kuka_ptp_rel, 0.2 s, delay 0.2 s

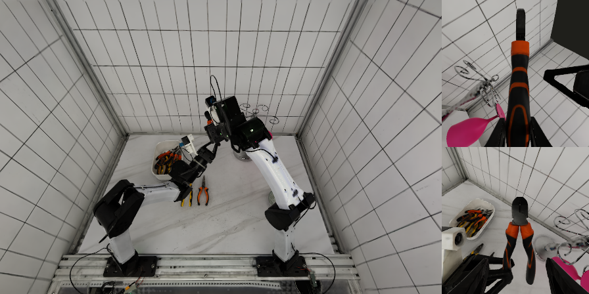R joints 37 111 142 -69 11 -3, 401 -42 407, 74 32 -59, 49 -86 16, 66. L joints -41 106 57 72 0 -56, 395 -36 329, 70 -60 39, -61 -21 77, 24. Camera -116 -55 899, 65 0 -76, 0 -100 0

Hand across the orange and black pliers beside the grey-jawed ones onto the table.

R: PTP_REL {A1 -0.74, A2 0.74, A3 -0.57, A4 1.75, A5 -1.49, A6 -0.60}
R: GRIP(65.3)
L: PTP_REL {A1 -0.01, A2 0.38, A3 0.06, A4 0.56, A5 -0.04, A6 0.08}
L: GRIP(0.0)
